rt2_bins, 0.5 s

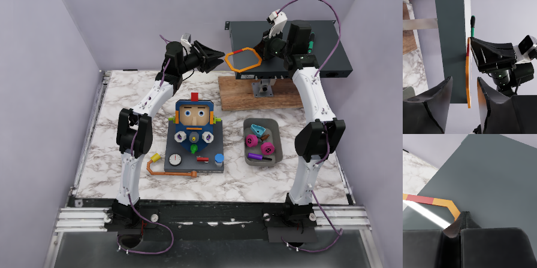R 576 -184 335, 80 54 -26, 56 -83 0, 0. L 542 -35 317, 54 -84 0, -7 -4 100, 35. Camera -164 42 956, 49 -1 -87, -1 -100 1

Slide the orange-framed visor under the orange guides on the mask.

0 128 128 128 128 128 128 255 133 118 128 129 128 129 153
